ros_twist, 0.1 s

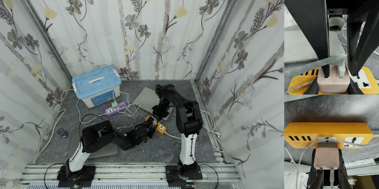R 291 -164 94, -37 30 -88, -65 -76 1, 24. L 287 -151 51, 72 -63 -29, -66 -75 0, 41. Camera -127 -68 887, 63 0 -78, 0 -100 0

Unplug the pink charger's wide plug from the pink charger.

right_twist: {linear: {x: 0.000, y: 0.000, z: 0.000}, angular: {x: 0.00, y: 0.00, z: 0.00}}
right_gripper: {position: 0.000}
left_twist: {linear: {x: -0.011, y: 0.010, z: -0.041}, angular: {x: 0.08, y: 0.07, z: -0.01}}
left_gripper: {position: 0.000}
